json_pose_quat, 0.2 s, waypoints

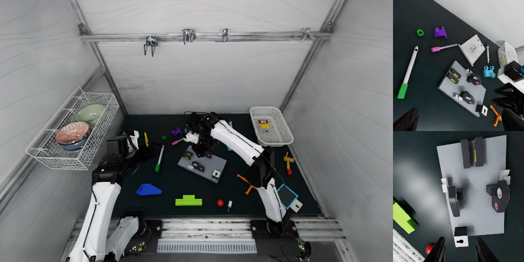R 302 22 175, 4 13 -99, 82 -57 -4, 32. L 265 242 258, 72 -40 -56, 4 -79 61, 95. Camera -134 37 862, 65 1 -76, 0 -100 -1
{"right": {"position": [0.302, 0.022, 0.175], "rotation": [0.046, -0.884, -0.463, -0.048], "gripper": 0.032}, "left": {"position": [0.265, 0.242, 0.258], "rotation": [0.292, 0.872, 0.144, 0.365], "gripper": 0.095}}

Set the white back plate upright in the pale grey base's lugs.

{"right": {"position": [0.290, 0.024, 0.135], "rotation": [-0.006, -0.853, -0.522, 0.001], "gripper": 0.031}}
